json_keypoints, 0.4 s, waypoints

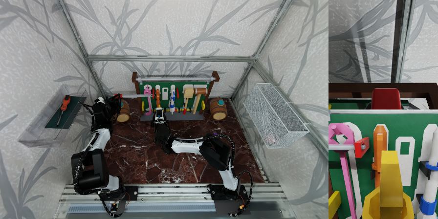R 391 85 248, 100 2 10, 2 -100 -1, 32. L 462 330 303, 97 -24 0, 0 0 100, 20. Camera -116 67 883, 64 -1 -77, -1 -100 1
{"right": {"points": [271.3, 82.8, 236.2, 390.3, 110.6, 247.9, 391.2, 58.8, 247.6]}, "left": {"points": [345.1, 358.7, 303.2, 461.6, 329.6, 322.8, 461.5, 329.8, 283.0]}}

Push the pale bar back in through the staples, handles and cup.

{"right": {"points": [284.4, 68.3, 254.3, 404.0, 80.9, 247.5, 404.4, 60.9, 247.5]}, "left": {"points": [345.2, 333.3, 301.3, 462.0, 305.4, 311.1, 461.9, 305.3, 291.1]}}
